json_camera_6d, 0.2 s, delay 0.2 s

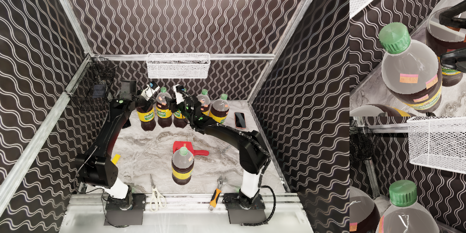R -23 -110 803, -60 -60 53, 80 -41 43, 56. L -118 -92 786, 48 -19 85, 68 69 -23, 34. Camera 884, 0 -62 -78
{"right": {"position": [-0.023, -0.110, 0.803], "rotation": [0.042, -0.688, -0.725, 0.802, -0.409, 0.435], "gripper": 0.056}, "left": {"position": [-0.118, -0.092, 0.786], "rotation": [0.547, -0.697, -0.465, 0.684, 0.691, -0.232], "gripper": 0.034}}

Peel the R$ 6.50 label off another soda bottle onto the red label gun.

{"right": {"position": [-0.024, -0.113, 0.795], "rotation": [0.077, -0.667, -0.741, 0.800, -0.402, 0.445], "gripper": 0.056}, "left": {"position": [-0.118, -0.092, 0.786], "rotation": [0.545, -0.698, -0.465, 0.686, 0.690, -0.232], "gripper": 0.033}}
